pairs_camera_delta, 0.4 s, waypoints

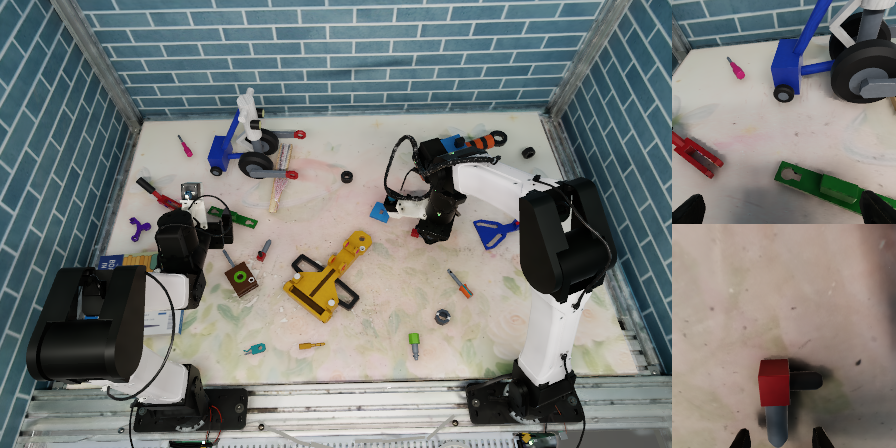R 213 21 927, 1 49 87, 34 -82 46, 35. L -287 -26 897, -9 -58 81, 99 0 11, 92. Camera 833, -1 -51 -86

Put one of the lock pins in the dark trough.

R: position x=+0 y=+7 z=+8 rotation rx=-1.2 ry=-0.4 rz=-0.5 grip=-1
